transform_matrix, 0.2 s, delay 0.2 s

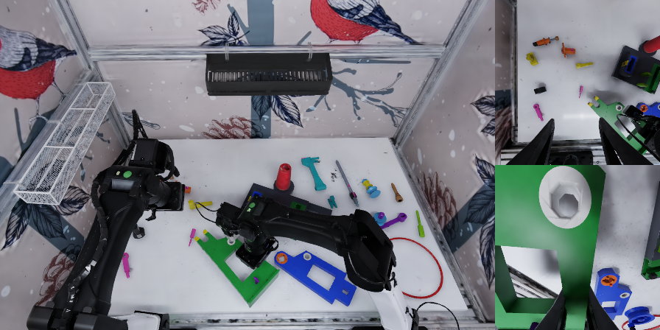R 198 44 71, -3 -4 -100, 77 -64 0, 23. L 289 277 247, 42 0 -91, 0 -100 0, 60. Camera -126 71 876, 65 0 -76, -1 -100 0
right matrix: 0.636 0.771 -0.028 0.198 0.770 -0.637 -0.040 0.044 -0.048 0.004 -0.999 0.071; gripper: 0.023
left matrix: 0.908 -0.004 0.420 0.289 -0.006 -1.000 0.002 0.277 0.420 -0.004 -0.908 0.247; gripper: 0.060

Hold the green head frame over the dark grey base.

right matrix: 0.671 0.671 0.316 0.265 0.657 -0.735 0.167 0.030 0.344 0.096 -0.934 0.194; gripper: 0.000
left matrix: 0.908 -0.006 0.419 0.289 -0.007 -1.000 0.001 0.277 0.419 -0.004 -0.908 0.247
